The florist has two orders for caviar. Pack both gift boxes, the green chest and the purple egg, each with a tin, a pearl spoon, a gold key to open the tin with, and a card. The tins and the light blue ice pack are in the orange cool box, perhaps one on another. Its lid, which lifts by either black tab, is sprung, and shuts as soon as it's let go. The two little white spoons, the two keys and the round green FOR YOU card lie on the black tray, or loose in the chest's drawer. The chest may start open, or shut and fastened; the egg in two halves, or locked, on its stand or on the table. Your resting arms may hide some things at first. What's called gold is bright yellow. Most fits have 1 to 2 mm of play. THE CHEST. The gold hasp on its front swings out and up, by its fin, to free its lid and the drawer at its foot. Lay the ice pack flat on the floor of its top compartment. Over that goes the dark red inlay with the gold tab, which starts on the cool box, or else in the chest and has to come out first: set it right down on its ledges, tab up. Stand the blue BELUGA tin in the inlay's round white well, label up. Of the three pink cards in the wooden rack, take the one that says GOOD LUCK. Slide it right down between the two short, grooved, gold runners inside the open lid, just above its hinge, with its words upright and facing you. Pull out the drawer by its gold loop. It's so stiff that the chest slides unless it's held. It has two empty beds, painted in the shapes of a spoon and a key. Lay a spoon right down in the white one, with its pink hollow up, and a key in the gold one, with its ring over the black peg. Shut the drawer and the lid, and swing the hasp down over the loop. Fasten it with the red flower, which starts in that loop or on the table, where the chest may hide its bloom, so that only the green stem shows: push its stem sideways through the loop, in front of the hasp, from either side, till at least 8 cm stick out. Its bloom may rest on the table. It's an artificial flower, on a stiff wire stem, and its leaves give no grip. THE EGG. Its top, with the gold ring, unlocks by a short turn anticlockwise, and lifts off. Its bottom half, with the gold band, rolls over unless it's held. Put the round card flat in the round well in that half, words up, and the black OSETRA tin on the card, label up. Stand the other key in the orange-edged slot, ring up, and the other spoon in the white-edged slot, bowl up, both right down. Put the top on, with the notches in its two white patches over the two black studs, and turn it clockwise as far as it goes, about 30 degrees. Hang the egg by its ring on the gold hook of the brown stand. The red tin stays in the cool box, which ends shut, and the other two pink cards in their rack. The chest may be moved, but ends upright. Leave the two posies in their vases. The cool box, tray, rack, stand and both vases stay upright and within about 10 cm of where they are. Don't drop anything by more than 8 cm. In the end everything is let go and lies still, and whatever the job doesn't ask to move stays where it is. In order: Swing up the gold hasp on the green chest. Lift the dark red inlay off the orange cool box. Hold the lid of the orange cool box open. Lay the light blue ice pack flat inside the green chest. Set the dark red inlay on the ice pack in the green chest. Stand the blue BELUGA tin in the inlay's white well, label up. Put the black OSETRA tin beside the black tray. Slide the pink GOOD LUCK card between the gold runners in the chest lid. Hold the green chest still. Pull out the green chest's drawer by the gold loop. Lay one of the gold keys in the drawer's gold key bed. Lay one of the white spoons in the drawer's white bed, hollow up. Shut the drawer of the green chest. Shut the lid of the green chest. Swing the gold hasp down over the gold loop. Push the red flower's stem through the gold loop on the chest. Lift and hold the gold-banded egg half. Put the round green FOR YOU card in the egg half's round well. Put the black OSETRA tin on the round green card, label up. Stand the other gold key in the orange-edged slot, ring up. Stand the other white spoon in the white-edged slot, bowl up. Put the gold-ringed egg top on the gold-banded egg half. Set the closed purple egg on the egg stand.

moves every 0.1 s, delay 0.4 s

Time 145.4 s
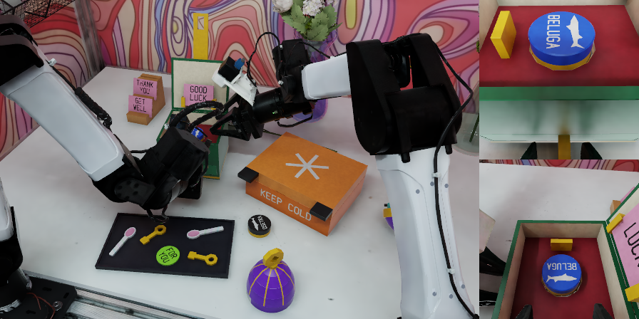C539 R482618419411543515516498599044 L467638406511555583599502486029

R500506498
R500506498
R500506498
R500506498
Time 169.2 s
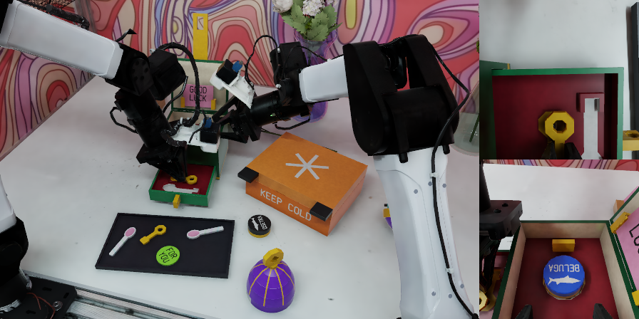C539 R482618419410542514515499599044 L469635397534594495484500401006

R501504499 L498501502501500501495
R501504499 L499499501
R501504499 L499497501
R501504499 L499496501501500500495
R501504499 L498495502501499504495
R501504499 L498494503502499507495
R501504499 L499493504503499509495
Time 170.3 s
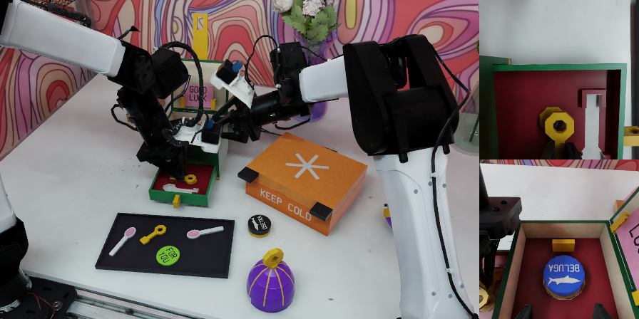C539 R482618419410542514515499599044 L469635397528596497485501401006

R501504499
R501504499 L502498500
R501504499 L502498500
R501504499 L502498500
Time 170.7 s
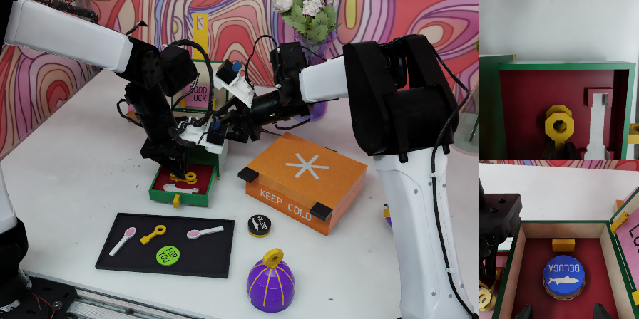C539 R482618419410542514515499599044 L468635398522598499486502401006

R501504499 L502498500
R501504499 L502498500
R501504499 L502498500
R501504499 L502498500
R501504499 L502498500
R501504499 L502498500
R501504499 L502499500
R501504499
R501504499
R501504499
R501504499
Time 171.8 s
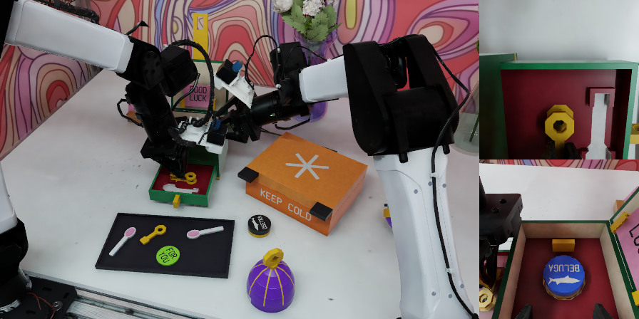C539 R482618419410542514515499599044 L468634398522597499486502401006

R501504499 L499501501
R501504499 L499502502
R501504499 L499503502
R501504499 L499504502500501499495
R501504499 L499505502
R501504499 L500507502
R501504499 L499508501500501498495
R501504499 L499509501
R501504499 L497509500500501497495
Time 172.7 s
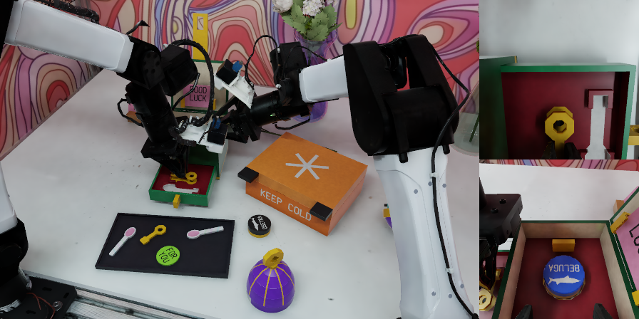C539 R482618419410542514515499599044 L469634398523597498485502401006

R501504499 L495510499499500497495
R501504499 L494510499
R501504499 L494508499
R501504499 L493508499
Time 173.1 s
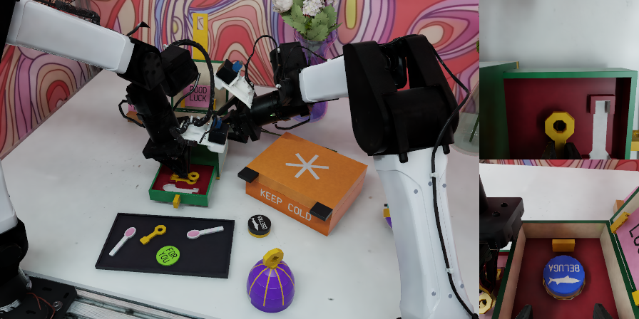C539 R482618419410542514515499599044 L470635398525597499485503401006

R501504499 L493508499
R501504499 L493508499
R501504499 L493508499
R501504499 L494507499
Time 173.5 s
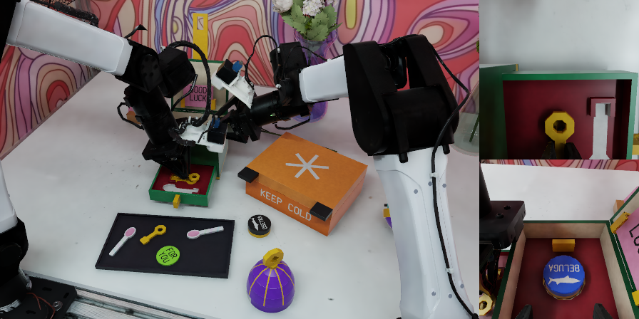C539 R482618419410542514515499599044 L470635398528596497485501401006

R501504499 L493507499
R501504499 L493507499
R501504499 L494507498500500504495
R501504499 L495506497500500504495
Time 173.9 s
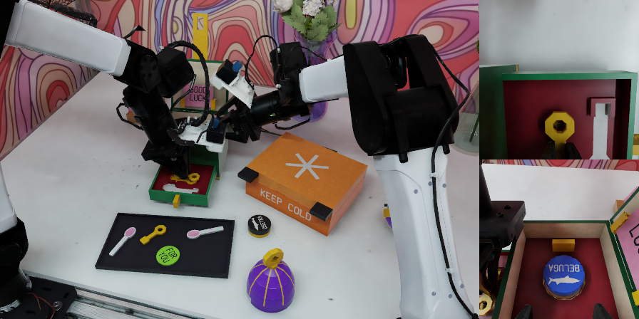C539 R482618419410542514515499599044 L470635398529596497485502401006

R501504499 L495505497500500505495
R501504499 L495504498501500505495
R501504499 L496503499501499506495
R501504499 L496502499501500506495
R501504499 L497501499501499507495
R501504499 L497500499500499507495
R501504499 L496500500501499509495
R501504499 L496500501501498512495
R501504499 L496500501502498513495
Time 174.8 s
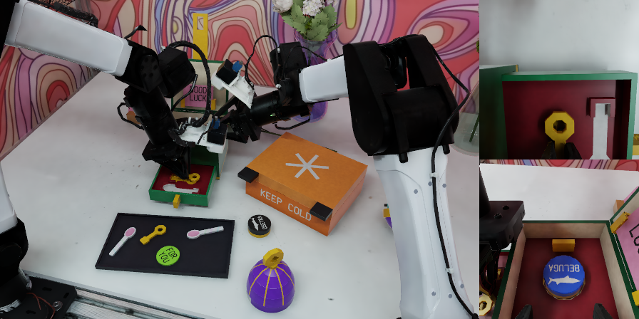C539 R482618419410542514515499599044 L470635398527596498484503401006

R501504499 L496500502502498511495
R501504499 L494500501501498508495
R501504499 L493501502501498506495
R501504499 L494501502501498504495
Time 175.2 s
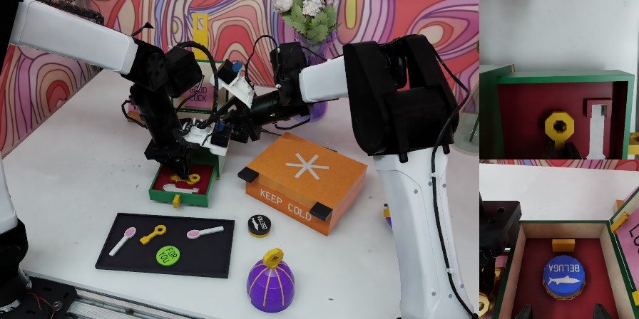C539 R482618419410542514515499599044 L471635398520598499484502401006

R501504499 L496501502501498504495
R501504499 L496501502500499503495
R501504499 L497500502
R501504499 L498500501
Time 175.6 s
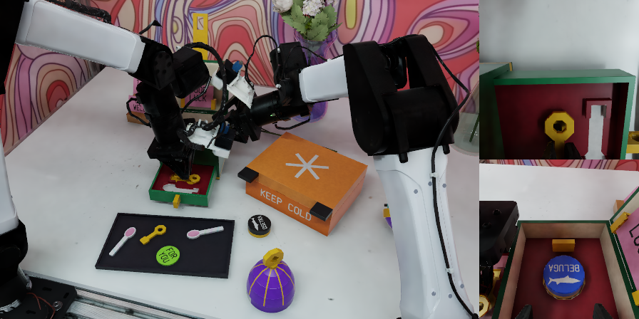C539 R482618419410542514515499599044 L470635398516599499484502401006

R501504499
R501504499
R501504499
R501504499
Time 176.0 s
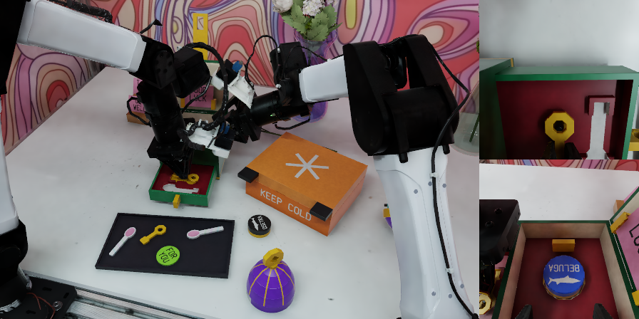C539 R482618419410542514515499599044 L469635398514599500485502401006

R501504499
R501504499
R501504499 L500500501
R501504499 L500500501500500499495
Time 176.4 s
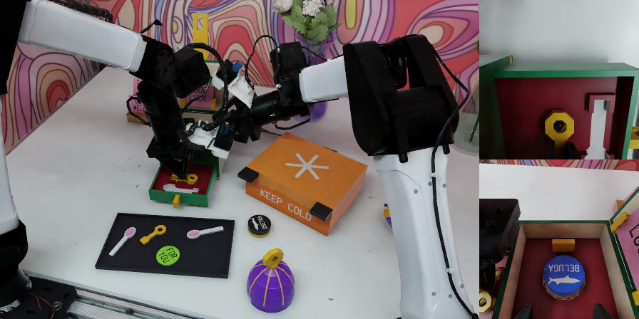C539 R482618419410542514515499599044 L469635398513599500485502401006

R501504499 L499501501
R501504499 L499501501500500498495
R501504499 L499501501
R501504499 L498502501
R501504499 L498502501500500497495
R501504499 L498503501500500497495
R501504499 L498504500500501496495
R501504499 L498504499500501495495
R501504499 L499503500500501494495
R501504499 L500502500500501494495
R501504499 L499503499500501492495
R501504499 L499503499500501490495
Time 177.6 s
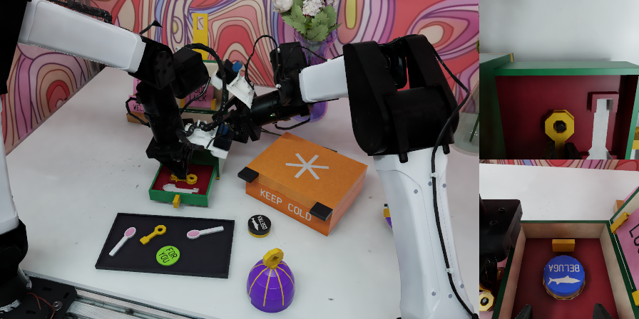C539 R482618419410542514515499599044 L468636398514599499485501401006

R501504499 L499504499500501489495
R501504499 L499504499500501490495
R501504499 L499504499500501493495
R501504499 L498503499500501496495
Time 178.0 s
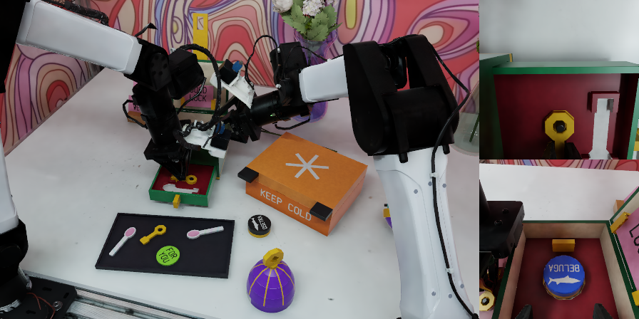C539 R482618419410542514515499599044 L468636398520598498486501401006

R501504499 L498503498
R501504499 L498503498
R501504499 L498503498
R501504499 L498503498
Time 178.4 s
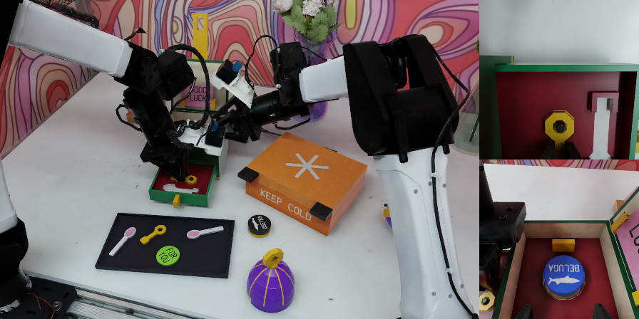C539 R482618419410542514515499599044 L468637398526597497486501401006

R501504499 L498503498
R501504499 L498502498
R501504499 L498502498
R501504499 L498502498
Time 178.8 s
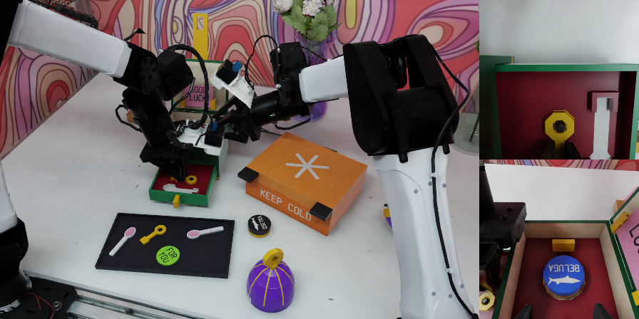C539 R482618419410542514515499599044 L468637398527596497486501401006

R501504499 L498502498500500500514
R501504499 L498502498500500500507
R501504499 L498502498
R501504499 L498502496
R501504499 L498502497
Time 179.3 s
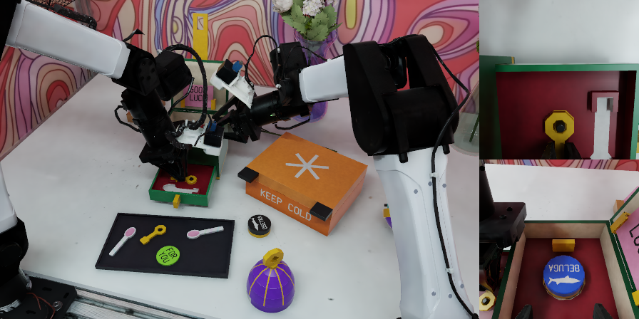C539 R482618419410542514515499599044 L469637399528596498485502401008

R501504499 L498502497
R501504499 L498502497
R501504499 L497502496
R501504499 L497502495498500501500
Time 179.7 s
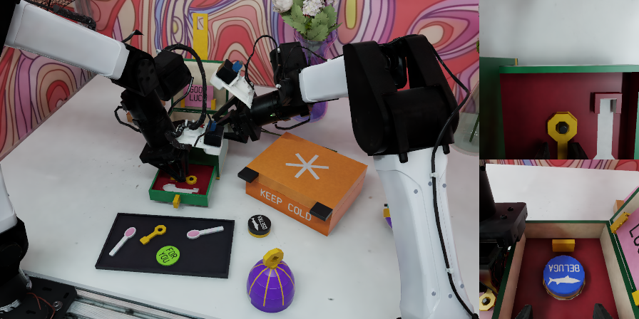C539 R482618419410542514515499599044 L469637399529596499485503401013

R501504499 L494487496
R501504499 L492471496498498502500
R501504499 L497468485498492504514
R501504499 L507466479501486504514
R501504499 L510475468501483505508
R501504499 L513485460500482506500
R501504499 L507494461499480506500
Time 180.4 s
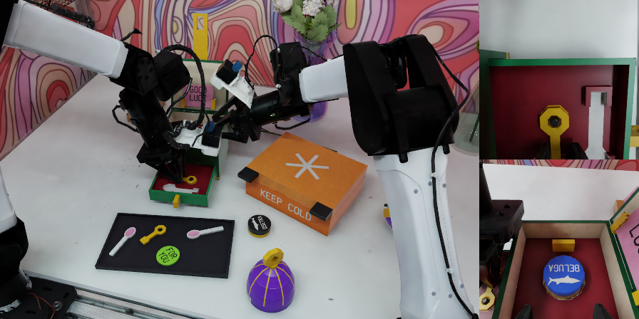C539 R482618419410542514515499599044 L467634397527596496487500401019

R501504499 L505498464500480507500
R501504499 L504498471501481505500
R501504499 L505496476502483504500
R501504499 L504496482502485503500
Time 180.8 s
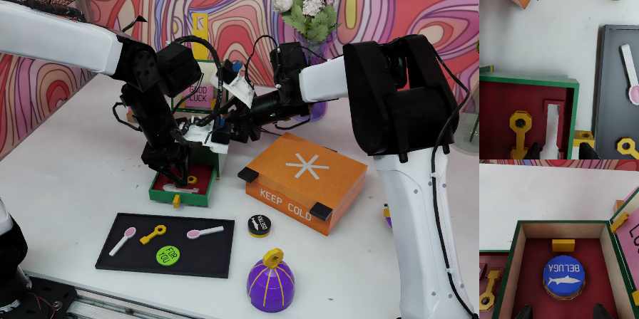C539 R482618419410542514515499599044 L472629385523597499498500400026

R501504499 L503494491503488502500
R501504499 L502495494503489501500
R501504499 L502495494503490501500
R501504499 L503495492503492501500
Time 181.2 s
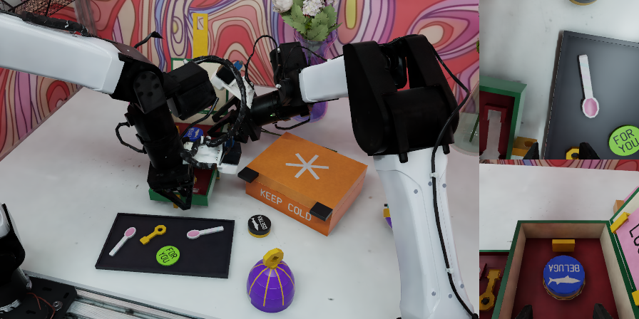C539 R482618419410542514515499599044 L473631374517599501511499401026

R501504499 L504494493503493501500
R501504499 L503494494503493501500
R501504499 L502494495503493501500
R501504499 L502495494502493501500
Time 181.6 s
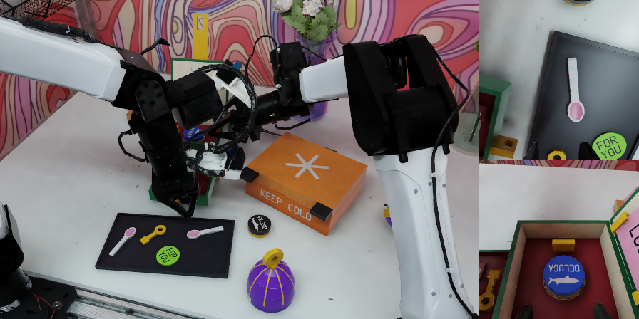C539 R482618419410542514515499599044 L474631371515599502518499402026

R501504499 L502495496502494501500
R501504499 L501495499503496500500
R501504499 L500495501503497500500
R501504499 L500495502503498500500
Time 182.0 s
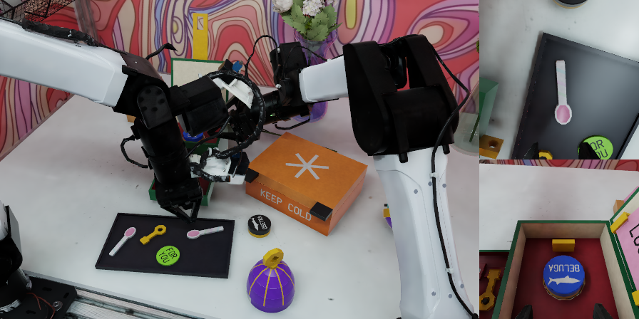C539 R482618419410542514515499599044 L474631368513599502522499402026

R501504499 L501494502503498500500
R501504499 L501494502503498500500
R501504499 L501494502
R501504499 L501494502
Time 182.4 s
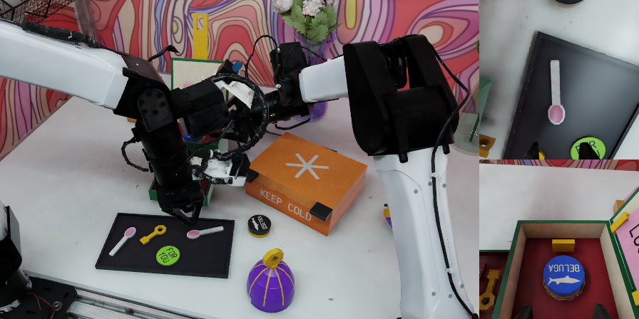C539 R482618419410542514515499599044 L475631367513599502524499403026

R501504499 L502494502
R501504499 L503496501
R501504499 L503497501
R501504499 L503498501
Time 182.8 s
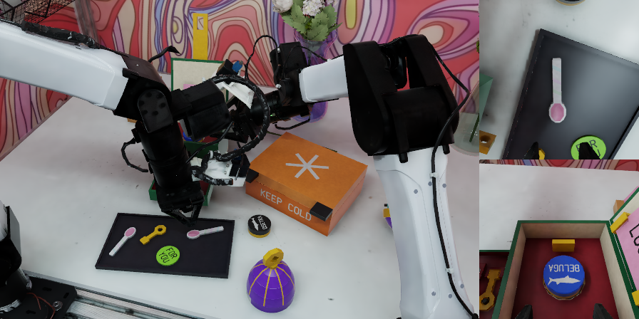C539 R482618419410542514515499599044 L474631367512599504526501403026

R501504499 L502498501
R501504499
R501504499
R501504499
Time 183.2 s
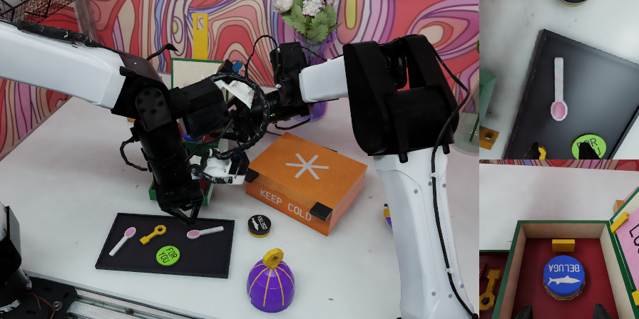C539 R482618419410542514515499599044 L474630368512599505526502403026

R501504499 L509508503
R501504499 L516515505
R501504499 L518519506500500499500
R501504499 L514524504
R501504499 L510523502
R501504499 L506522501
R501504499 L501524499
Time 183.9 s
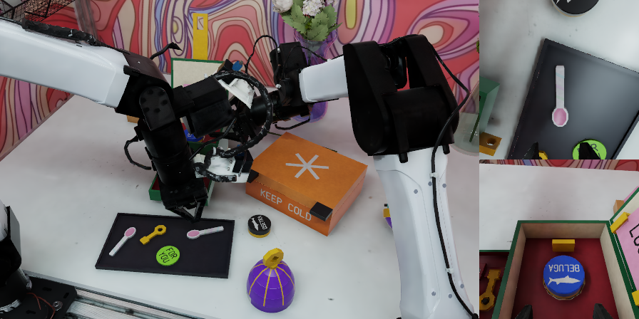C539 R482618419410542514515499599044 L478632369513599505526502403026

R501504499 L498524498498500503500
R501504499 L497522498498500503500
R501504499 L497522498498500503500
R501504499 L497523497498500503500
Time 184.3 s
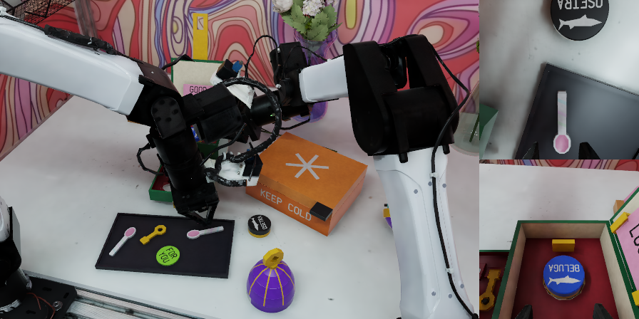C539 R482618419410542514515499599044 L481635370516599507526502403026

R501504499 L496521497498500503500
R501504499 L495520497498500504500
R501504499 L495519497498500504500
R501504499 L494518497498500504500
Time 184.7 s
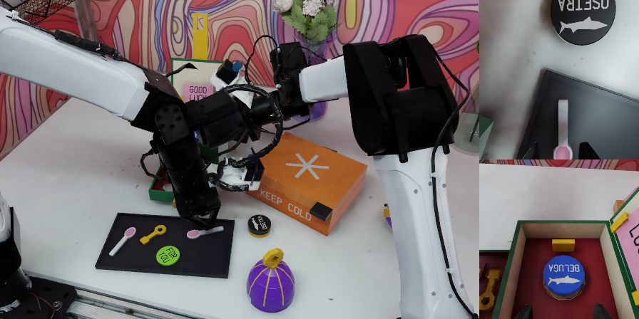C539 R482618419410542514515499599044 L481638370516599506526502403026

R501504499 L494516496498500503500
R501504499 L494515496498500503500
R501504499 L494514496498500503500
R501504499 L494514496498500503500
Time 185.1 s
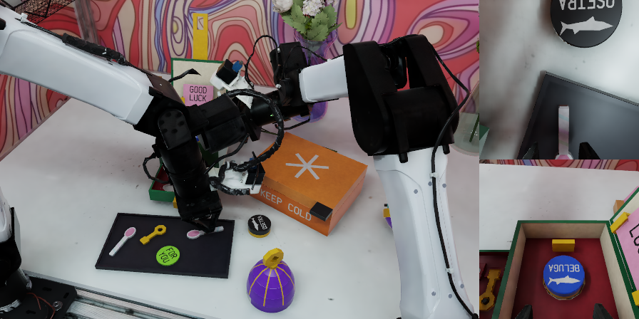C539 R482618419410542514515499599044 L481639370515599506526502403026

R501504499 L494514496498500503500
R501504499 L494512497498500503500
R501504499 L497508498
R501504499 L499503499
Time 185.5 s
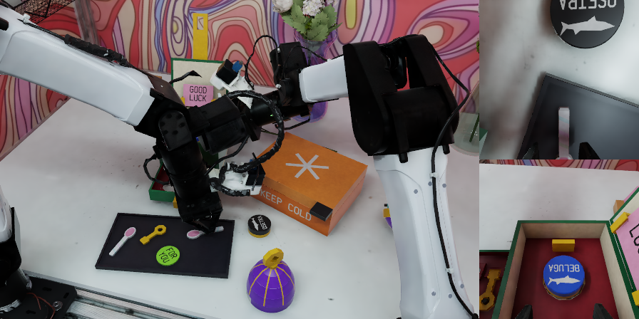C539 R482618419410542514515499599044 L481640370515599506526502403026

R501504499
R501504499
R501504499 L500500499500500500474
R501504499 L500500499500500500474
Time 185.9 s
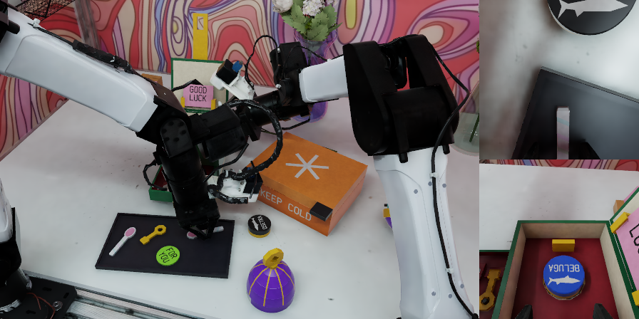C539 R482618419410542514515499599044 L480643370512599505526502403026

R501504499 L500500500500500500490
R501504499 L499500499500500501494
R501504499 L499500499500500501494
R501504499 L499500499500500501494
